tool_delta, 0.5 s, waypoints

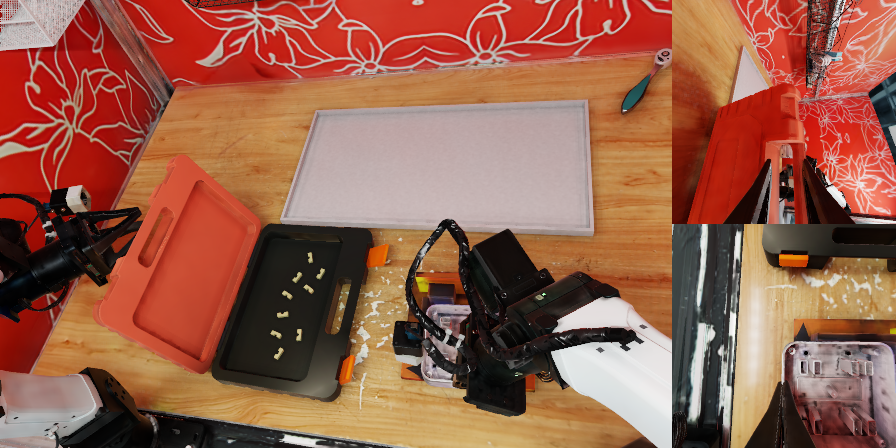R -15 651 220, -49 87 7, 18 3 98, 2. L -423 510 434, 83 13 55, 19 -98 -5, 32. Camera 705, -21 79 58, 97 26 0

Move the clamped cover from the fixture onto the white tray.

R525522460491500509498 L499500500500500501501
